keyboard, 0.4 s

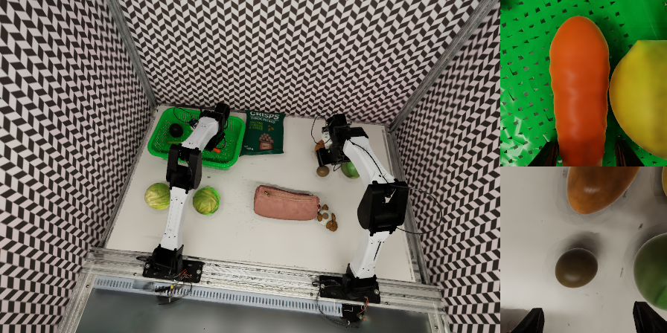R 327 866 537, 9 97 23, 98 -12 15, 66. L -161 955 675, -27 93 24, 57 -4 82, 45. Camera 978, 2 86 51, 100 -2 0

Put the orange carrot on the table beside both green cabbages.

L> x1
